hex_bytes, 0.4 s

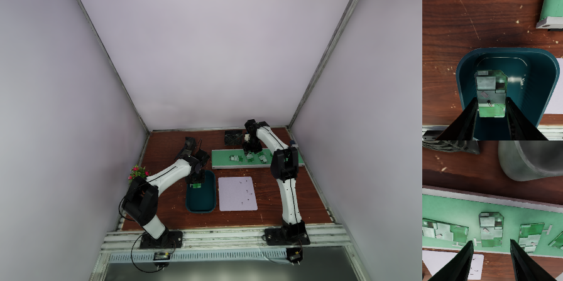R 229 827 572, 0 100 2, 99 0 16, 55. L -109 807 374, -2 99 12, 100 2 4, 43. Camera 898, -3 77 64, 100 3 0

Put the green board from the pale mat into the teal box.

80080080080080080058B7E07F08D37F47F381285F
